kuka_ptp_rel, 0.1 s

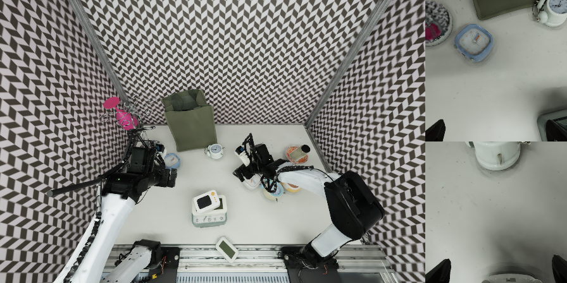R joints 28 99 57 -10 -9 -11, 367 -73 71, 44 42 -79, 67 -74 -2, 92. L joints -9 59 59 -55 1 0, 264 268 210, 55 -8 -83, -15 -99 0, 93. Camera -42 65 794, 63 1 -78, 0 -100 -1

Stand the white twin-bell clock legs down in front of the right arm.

R: PTP_REL {A1 -0.56, A2 3.63, A3 4.21, A4 -2.03, A5 -2.25, A6 -2.26}
R: GRIP(92.7)
